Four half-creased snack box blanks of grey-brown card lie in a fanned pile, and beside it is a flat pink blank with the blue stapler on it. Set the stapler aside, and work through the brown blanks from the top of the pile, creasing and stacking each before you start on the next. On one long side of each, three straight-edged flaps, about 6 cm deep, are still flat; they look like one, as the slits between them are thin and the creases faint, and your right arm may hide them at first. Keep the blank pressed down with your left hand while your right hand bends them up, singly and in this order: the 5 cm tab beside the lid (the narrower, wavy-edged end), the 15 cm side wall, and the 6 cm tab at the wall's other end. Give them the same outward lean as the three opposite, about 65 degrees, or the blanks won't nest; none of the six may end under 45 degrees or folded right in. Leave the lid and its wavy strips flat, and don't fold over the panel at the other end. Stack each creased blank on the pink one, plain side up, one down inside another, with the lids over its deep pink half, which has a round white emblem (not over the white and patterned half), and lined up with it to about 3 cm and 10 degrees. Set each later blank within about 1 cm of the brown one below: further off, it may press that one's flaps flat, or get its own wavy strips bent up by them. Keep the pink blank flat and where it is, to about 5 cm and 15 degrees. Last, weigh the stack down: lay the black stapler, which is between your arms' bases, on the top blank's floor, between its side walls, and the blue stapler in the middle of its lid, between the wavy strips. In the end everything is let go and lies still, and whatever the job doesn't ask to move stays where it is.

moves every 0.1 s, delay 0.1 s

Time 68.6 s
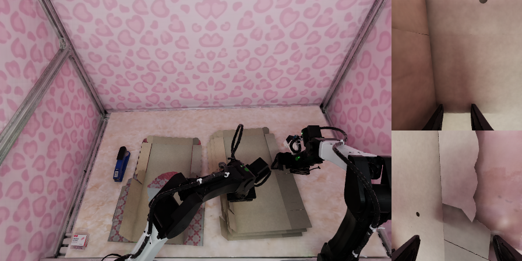C551 R576718372460589520591541503085 L531720344507598518600492504031

R491495504 L500509500
R495493504 L500509501
R497487504502501501500 L500509500
R496480504 L500509500
R492473503502500504500 L500509500
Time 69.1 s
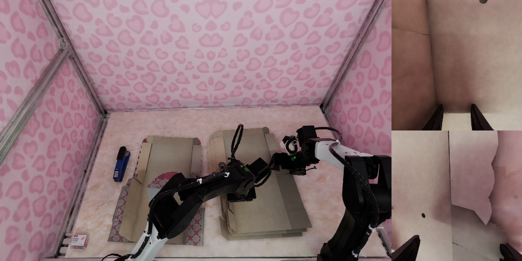C551 R573718371460589520591540502086 L531720344507598518600492504031

R488466503502500505500 L500509500
R483463504502500507500 L500509500
R480463504502500508500 L500509500
R473465503502500509500 L500509500
R469467503502500508500 L500508500
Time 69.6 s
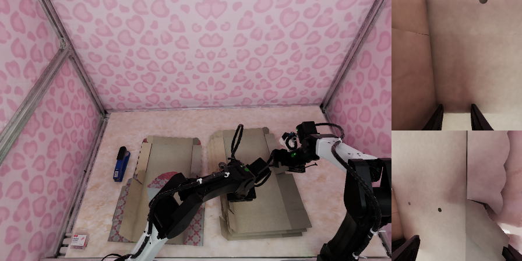C551 R569711371456588519590544502086 L531720344507598519600492504031

R475472505503500506500 L500509500
R484476507504501504500 L500509500
R493480509504502502500 L500508500
R497481509505502502500 L500509500
R498482509505501501500 L500509500
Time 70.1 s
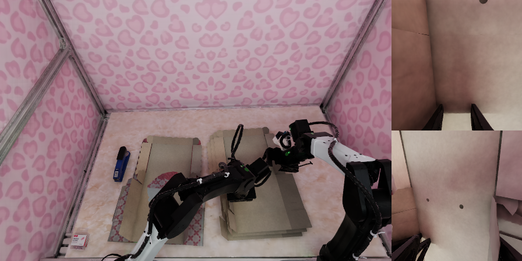C551 R562708370452586517588548501086 L531721344507598519600492504031

R499483509505501501500 L500508500
R513485504504500500500 L500508500
R527486499503500500500 L500508500
R526486498503500500500 L500508500
R531488491505499498500 L500509500
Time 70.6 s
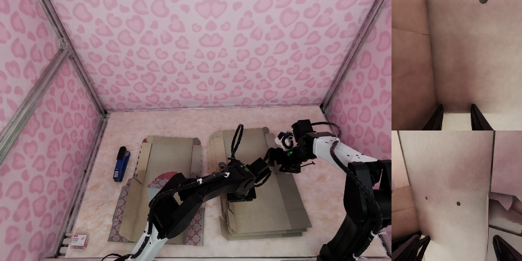C551 R566707369452586516587549499086 L531721344507598519600492504031

R530492483506497496500 L500508500
R523494482505497496500 L500509500
R526497480504497495500 L500509500
R529500479505498494500 L500509500
R525501481504498494500 L500509500
